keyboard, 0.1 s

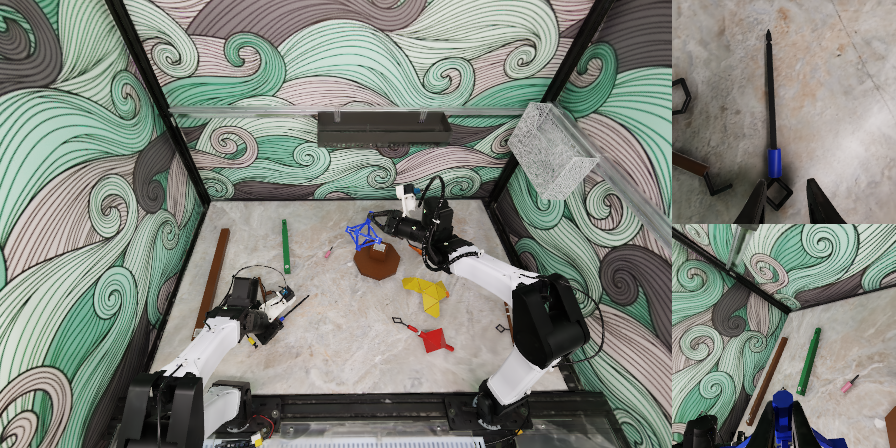R 106 630 571, -81 20 55, 47 78 41, 12. L -165 844 356, 33 88 35, 69 3 -73, 31. Camera 876, 0 76 65, 100 -1 0

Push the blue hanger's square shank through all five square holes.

R> x12 L> f3 w1
